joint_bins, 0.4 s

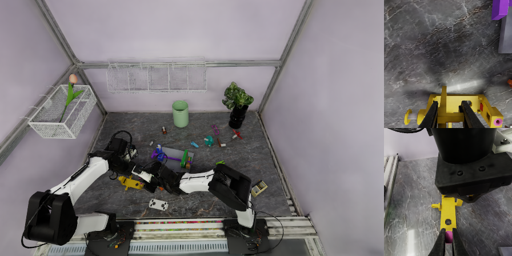R joints 65 110 61 21 -9 -3, 198 186 105, 23 85 -46, 96 -27 -1, 11. L joints -9 76 48 -48 0 6, 259 260 79, 24 -5 -97, -26 -97 -1, 27. Camera -117 -55 878, 63 -1 -77, -2 -100 0

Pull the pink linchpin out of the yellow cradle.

128 128 128 128 128 128 13 128 128 128 127 132 128 1
